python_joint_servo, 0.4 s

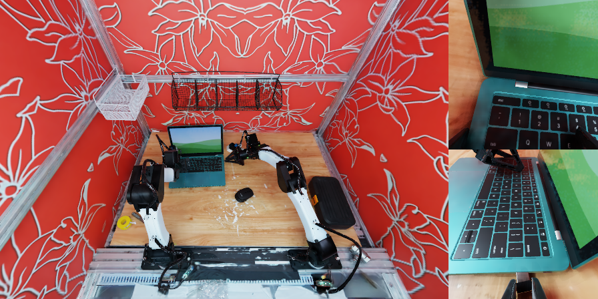R joints 22 157 127 -22 -57 -49, 506 47 19, -1 90 -44, 100 2 2, 12. L joints 4 113 54 18 1 -8, 481 325 19, 75 3 -66, 14 -98 12, 96. Camera -137 67 870, 65 0 -76, 0 -100 0
right.servo_j([0.385, 2.732, 2.214, -0.392, -0.995, -0.858])
right.gripper.move(0.012)
left.servo_j([0.063, 1.975, 0.943, 0.307, 0.012, -0.148])
left.gripper.move(0.096)

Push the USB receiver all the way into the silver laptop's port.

right.servo_j([0.384, 2.741, 2.226, -0.401, -0.998, -0.855])
right.gripper.move(0.023)
left.servo_j([0.025, 1.973, 0.956, 0.299, 0.079, -0.163])
